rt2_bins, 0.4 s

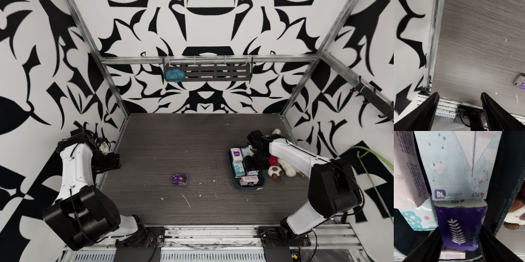R 285 -224 64, -1 0 -100, 7 -100 0, 53. L 244 453 163, 14 3 -99, 26 -97 1, 70. Camera -54 65 801, 63 0 -78, 0 -100 0

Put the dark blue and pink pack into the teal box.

0 127 147 170 131 125 157 99 128 128 128 128 128 128 46
